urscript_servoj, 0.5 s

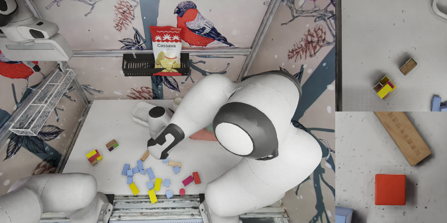R joints 13 4 31 -155 -6 159 -17, 292 -12 118, 2 1 -100, 93 36 2, 44. L joints 2 -34 4 -116 2 80 52, 339 353 578, -3 0 -100, -1 -100 0, 78. Camera -120 -58 881, 65 0 -76, -1 -100 0
servoj([0.2264, 0.0655, 0.5414, -2.6986, -0.1125, 2.7719, -0.2906]) # right
rq_move(110) # right
servoj([0.0420, -0.5926, 0.0653, -2.0243, 0.0400, 1.4032, 0.8991]) # left
rq_move(0) # left

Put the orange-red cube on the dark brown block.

servoj([0.4186, 0.3328, 0.3169, -2.6090, -0.4489, 2.9103, 0.0064]) # right
rq_move(100) # right
